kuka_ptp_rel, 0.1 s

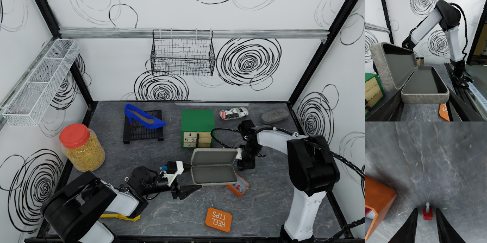R joints 12 112 70 -47 -6 -67, 337 -214 14, 0 9 -100, 98 -19 -1, 35. L joints -38 89 15 80 42 -3, 195 7 198, 16 -98 8, -99 -16 0, 69. Camera -117 58 861, 64 -1 -76, 0 -100 1

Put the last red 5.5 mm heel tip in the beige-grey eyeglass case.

R: PTP_REL {A1 -0.02, A2 -0.09, A3 -0.18, A4 -0.12, A5 -0.01, A6 0.57}
R: GRIP(34.0)
L: PTP_REL {A1 -0.04, A2 0.05, A3 0.03, A4 -0.19, A5 0.10, A6 0.26}
L: GRIP(27.2)
